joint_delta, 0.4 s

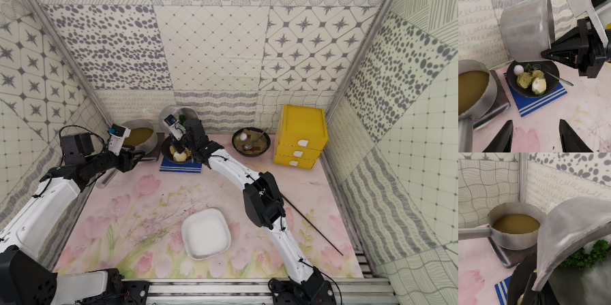R joints 40 141 129 -5 -10 -12, 523 173 217, 60 74 -29, 79 -60 13, 5. L joints 8 79 65 -22 33 22, 405 275 252, 75 -45 -48, -51 -86 2, 50. Camera -46 -58 800, 63 -1 -78, 0 -100 1

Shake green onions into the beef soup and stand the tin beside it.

R496515504549498499495
